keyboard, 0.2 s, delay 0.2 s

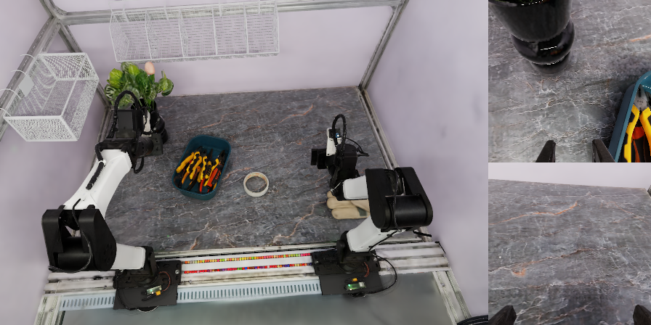R 286 821 580, -3 39 92, 100 -6 6, 88. L -311 733 536, -4 77 64, 100 -2 8, 25. Camera 898, -1 85 53, 100 1 0

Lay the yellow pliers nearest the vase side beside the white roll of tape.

L> d26 f1 w9 k9 e4 l2 x2
